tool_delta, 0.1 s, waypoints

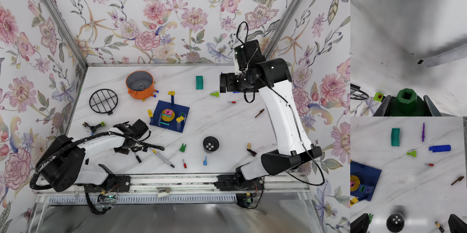R 232 566 465, 0 85 52, 100 -1 2, 94. L -264 870 347, -42 86 30, -24 21 -95, 38. Camera 903, 0 87 50, 100 0 0

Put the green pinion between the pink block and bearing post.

R499500500501500500500 L492480468500500498462
